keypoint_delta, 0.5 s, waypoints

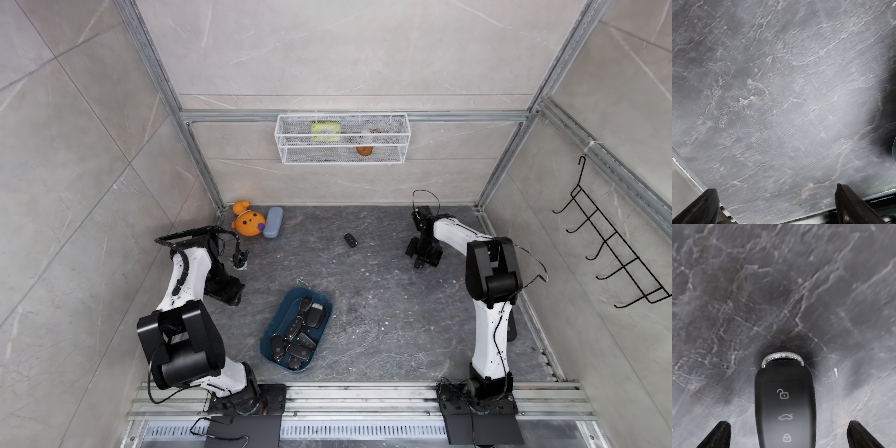R 316 860 557, 9 99 13, 87 -2 -50, 68. L -323 761 361, -1 100 -1, 92 0 -38, 68. Camera 887, 0 76 65, 100 0 0

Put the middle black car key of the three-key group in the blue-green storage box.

R503510505500500498494502506 L500499501504501497496501500
